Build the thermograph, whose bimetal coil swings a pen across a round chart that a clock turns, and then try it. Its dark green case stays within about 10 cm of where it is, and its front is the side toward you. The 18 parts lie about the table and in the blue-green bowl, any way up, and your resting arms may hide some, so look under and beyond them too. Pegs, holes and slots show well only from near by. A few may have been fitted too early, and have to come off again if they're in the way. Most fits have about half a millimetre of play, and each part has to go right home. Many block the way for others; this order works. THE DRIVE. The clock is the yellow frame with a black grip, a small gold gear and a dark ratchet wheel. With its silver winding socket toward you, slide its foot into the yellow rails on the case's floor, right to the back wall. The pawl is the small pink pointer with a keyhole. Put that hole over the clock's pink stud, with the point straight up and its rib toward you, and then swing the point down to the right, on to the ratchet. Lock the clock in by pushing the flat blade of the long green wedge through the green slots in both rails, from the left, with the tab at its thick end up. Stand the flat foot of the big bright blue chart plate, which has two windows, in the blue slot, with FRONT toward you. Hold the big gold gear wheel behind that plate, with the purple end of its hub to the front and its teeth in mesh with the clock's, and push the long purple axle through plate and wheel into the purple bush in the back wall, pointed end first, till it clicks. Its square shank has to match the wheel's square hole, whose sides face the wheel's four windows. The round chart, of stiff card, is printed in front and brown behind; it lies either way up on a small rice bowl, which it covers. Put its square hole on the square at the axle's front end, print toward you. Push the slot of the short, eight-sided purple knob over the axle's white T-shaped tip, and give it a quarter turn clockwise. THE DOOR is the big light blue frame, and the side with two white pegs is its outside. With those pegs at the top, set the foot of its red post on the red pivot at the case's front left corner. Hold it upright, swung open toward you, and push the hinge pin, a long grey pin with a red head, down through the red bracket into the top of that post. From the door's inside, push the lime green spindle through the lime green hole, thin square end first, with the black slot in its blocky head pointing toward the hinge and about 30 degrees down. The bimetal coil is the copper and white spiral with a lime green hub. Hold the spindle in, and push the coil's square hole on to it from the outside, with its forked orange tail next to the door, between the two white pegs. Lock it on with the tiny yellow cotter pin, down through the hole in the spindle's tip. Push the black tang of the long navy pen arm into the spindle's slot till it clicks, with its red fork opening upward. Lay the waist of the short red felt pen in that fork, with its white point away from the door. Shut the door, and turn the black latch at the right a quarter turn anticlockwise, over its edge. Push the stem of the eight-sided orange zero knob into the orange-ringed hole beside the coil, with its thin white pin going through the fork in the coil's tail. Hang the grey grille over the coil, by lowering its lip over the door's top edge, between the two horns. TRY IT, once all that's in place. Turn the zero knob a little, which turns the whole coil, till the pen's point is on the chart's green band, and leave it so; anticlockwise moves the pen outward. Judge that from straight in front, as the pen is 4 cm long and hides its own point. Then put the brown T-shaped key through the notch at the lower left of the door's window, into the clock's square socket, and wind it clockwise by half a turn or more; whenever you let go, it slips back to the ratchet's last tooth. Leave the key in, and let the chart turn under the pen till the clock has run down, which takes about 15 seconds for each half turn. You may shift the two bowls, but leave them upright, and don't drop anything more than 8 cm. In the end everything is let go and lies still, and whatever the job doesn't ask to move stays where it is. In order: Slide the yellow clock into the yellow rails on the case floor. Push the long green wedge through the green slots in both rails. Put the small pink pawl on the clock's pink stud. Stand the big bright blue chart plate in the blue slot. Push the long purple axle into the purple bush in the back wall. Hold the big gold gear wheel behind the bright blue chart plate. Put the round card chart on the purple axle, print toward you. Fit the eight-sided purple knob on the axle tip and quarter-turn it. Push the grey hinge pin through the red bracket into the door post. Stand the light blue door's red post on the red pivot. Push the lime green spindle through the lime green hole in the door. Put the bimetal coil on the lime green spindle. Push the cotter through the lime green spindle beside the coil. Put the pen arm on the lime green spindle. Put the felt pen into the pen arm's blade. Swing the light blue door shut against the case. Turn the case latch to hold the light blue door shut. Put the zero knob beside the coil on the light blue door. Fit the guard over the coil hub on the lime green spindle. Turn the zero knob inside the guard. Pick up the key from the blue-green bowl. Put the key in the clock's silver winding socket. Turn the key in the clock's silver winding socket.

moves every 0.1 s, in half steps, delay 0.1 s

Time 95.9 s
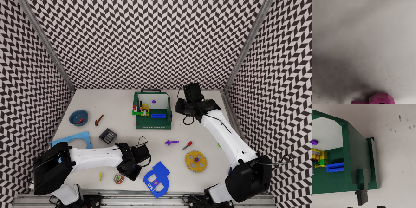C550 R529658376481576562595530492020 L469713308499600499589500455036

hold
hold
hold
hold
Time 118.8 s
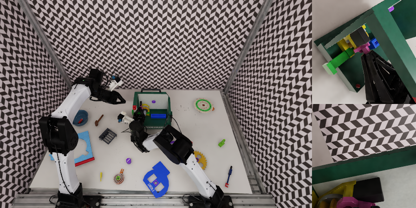C550 R474686395501499600525403499010 L454666390570569520567448447020

R510502499497494548490
R511504501497494548490
R511504501498494547490
R511504501498494547490
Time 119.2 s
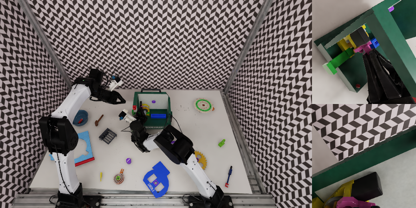C550 R475686395502500600548412499010 L454666390570569520567448447020

R511506501498494547490
R511506501497494539490
R513508500496494532490
R511508501496494520490
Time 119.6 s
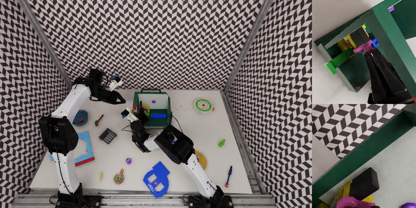C550 R476686395502500600566425499010 L454666390570569520567448447020

R508508501496496511490
R508506501495496504490
R508506501
R508506501
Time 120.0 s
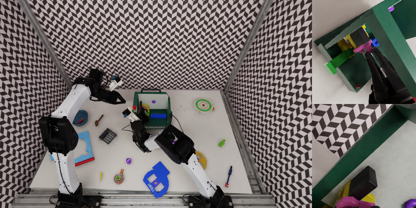C550 R477686395501500600572430499010 L454666390570569520567448447020

R507506499497496497490
R507506499
R507506499
R506506500
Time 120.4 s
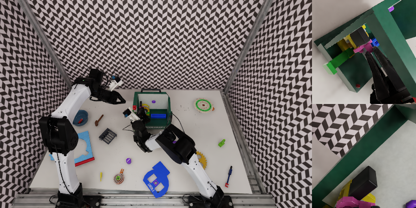C550 R477686395499501600572431502010 L454666390570569520567448447020

R506506500
R506506500
R506506500
R504506499
R504506499
R504506499
R503506500
R503506500
R503506500
R503506500
R503506500
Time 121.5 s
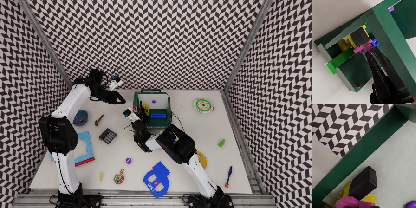C550 R477686395498501600572430502010 L454666390570569520567448447020

R503504500
R503504500
R503504500
R503504500
R503504500
R504504499499502498514
R503504497499502498508
R502502499499502498506
R486480499507496508500
R486476499508494509500
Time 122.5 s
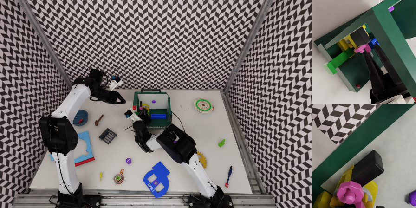C550 R479690395501505600568427503018 L454666390570569520567448447020

R490478498508494509500
R493482498508494509500
R496484498508494509500
R499490498508496509500
R502494499507496508500
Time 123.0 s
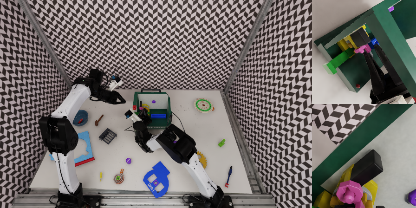C550 R480690395501504600569427502018 L454666390570569520567448447020

R500494500505496506500
R500494500505496506500
R500494503505496506500
R500494503504498505500
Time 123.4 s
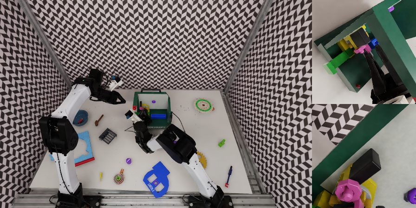C550 R480690395500503600569428502018 L454666390570569520567448447020

R498494501504498505500
R498494501504498505500
R498494501504498505500
R497496503504498505500
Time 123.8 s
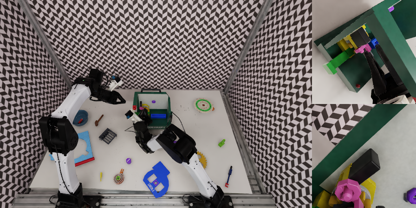C550 R480690395500503600570428502018 L454666390570569520567448447020

R497496503
R498496501
R498496501
R498496501
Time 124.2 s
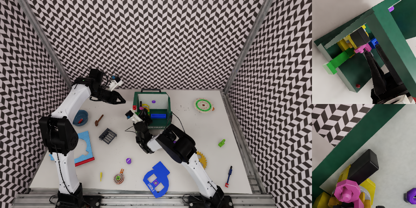C550 R480689395499502600570429502018 L454666390570569520567448447020

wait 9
R498492489503500503500
R499488477504502505500
R496492453
R493498434498500501500
R491508413491494492500
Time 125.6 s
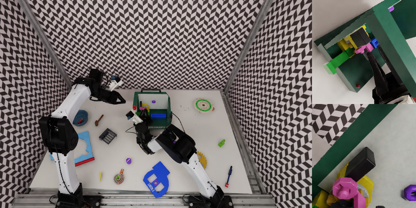C550 R480690393499501600571430501018 L454666390570569520567448447020

R487506405487488488500
R487492421489488491500
R490478427487482491536
R496476425478478487536
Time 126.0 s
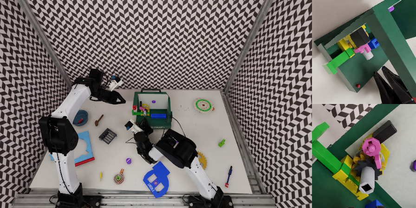C550 R481695380495508600564424510027 L454666390570569520567448447020

R503476421473472481519
R499478419470466481500
R500488418466464479500
R503502415462462475500
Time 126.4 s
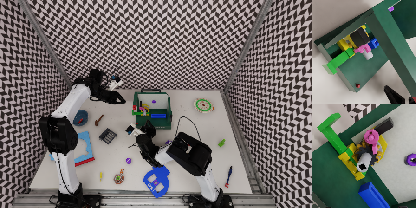C550 R484692371486521597554420525054 L454666390570569520567448447020

R505506414461462473500
R506510410460462472500
R510510407460462472500
R513512404460462472500
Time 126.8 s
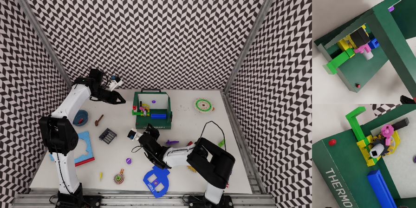C550 R486689361476538589539420545054 L454666390570569520567448447020

R517514403461462470500
R520514404460462469500
R521514402461462467500
R521510402461460467500
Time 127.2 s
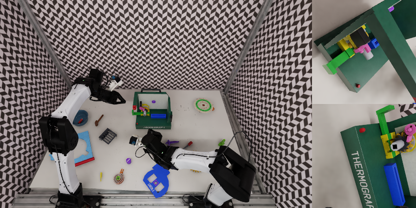C550 R490688351469555578522425562054 L454666390570569520567448447020

R517498403463460469500
R515488408464460473500
R517482406464460473500
R521486405464460473500
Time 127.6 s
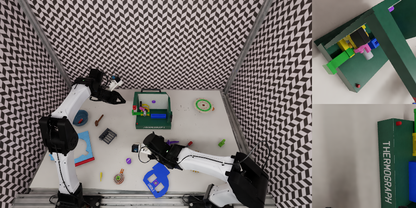C550 R493688341466571562502435576054 L454666390570569520567448447020

R521486402464460473500
R524486402464460473500
R526484401464460473500
R528482401464462473500
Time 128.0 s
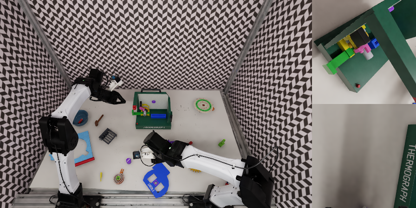C550 R495686331468583545483448584054 L454666390570569520567448447020

R530480400464462473500
R531480402464462473500
R534480402462462472500
R537484402461460470500
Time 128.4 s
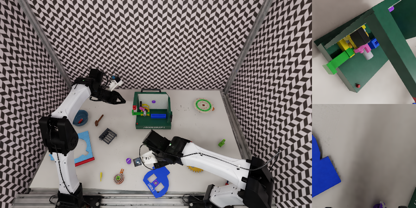C550 R498683322472592528465463586054 L454666390570569520567448447020

R531494420469470477500
R525492425472472480500
R519488428473472481500
R511484440480476486500
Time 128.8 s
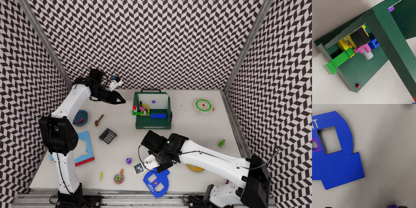C550 R500682314479597514451477584054 L454666390570569520567448447020

R516486442480478486500
R523488441480480486500
R522488443478480484500
R521488445480482486500
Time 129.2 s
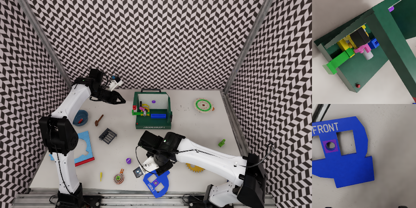C550 R500681310482598507444484581054 L454666390570569520567448447020

R519488449481484487500
R521490448482484489500
R519488449482482489500
R518486450482482489500
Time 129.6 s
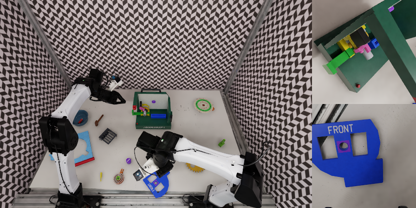C550 R501681307486599501440491579054 L454666390570569520567448447020

R515488456484486490500
R516488460488490492500
R517490464489492494500
R517490467490492495500
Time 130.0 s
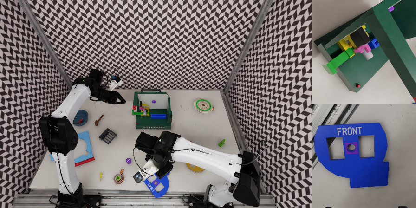C550 R501680305489599498437494577054 L454666390570569520567448447020

R515488468490492495500
R515488468490492495500
R513488473492494497500
R511492482495496497500
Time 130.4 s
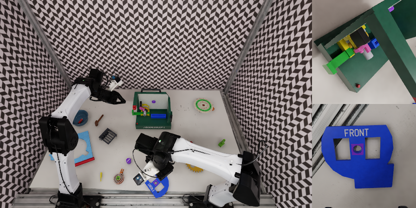C550 R501680303490599495435497576054 L454666390570569520567448447020

R508494491
R505494496
R502494499
hold
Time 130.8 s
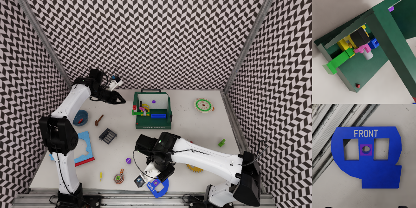C550 R503679301492599493434500575054 L454666390570569520567448447020

hold
hold
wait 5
R481526506501502507500
R467552510503502513500
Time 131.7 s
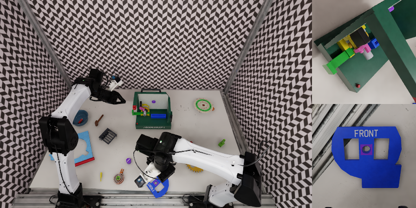C550 R503679301491599493434499575054 L454666390570569520567448447020

R470552508503502513500
R477568504501502507500
R477576501501502507500
R486566499
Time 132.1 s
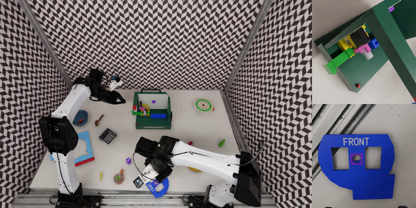C550 R499686302486599495434495575054 L454666390570569520567448447020

R487576498
R483582499497504503500
R489572496496504498500
R499574493495504494500
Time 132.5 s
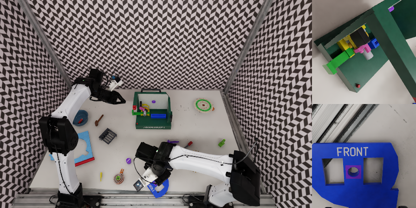C550 R498696301485599495433494574054 L454666390570569520567448447020

R502566493495506494500
R511570488493506492500
R512558490493506492500
R508550491495504494500
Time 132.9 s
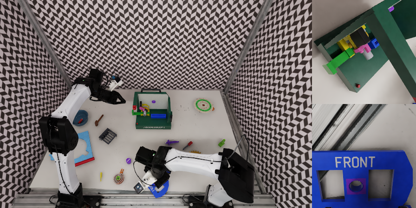C550 R499704301488599494433497574054 L454666390570569520567448447020

R503546492496504495500
R506548492496504495500
R509542492495504494500
R509538492496504495500
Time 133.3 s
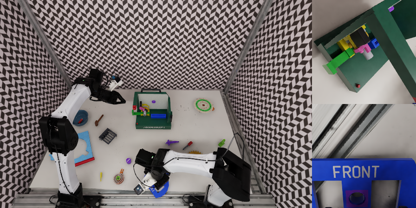C550 R498708300488599493433497574054 L454666390570569520567448447020

R509536492495504494500
R512540490496504493500
R515540490495504491500
R515540490496504493500
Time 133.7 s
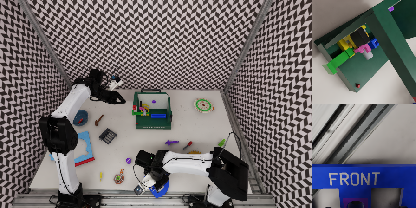C550 R498711300488599493433497574054 L454666390570569520567448447020

R515532493496506493500
R515528493496506493500
R515524493496506493500
R515522493496504493500
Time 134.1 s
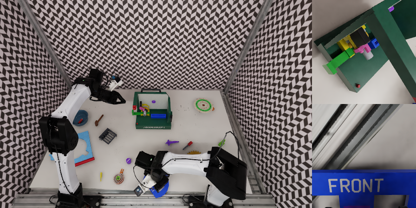C550 R498712300488599493433497574054 L454666390570569520567448447020

R516522494496504493500
R516522494496504493500
R515520493496504493500
R509512495
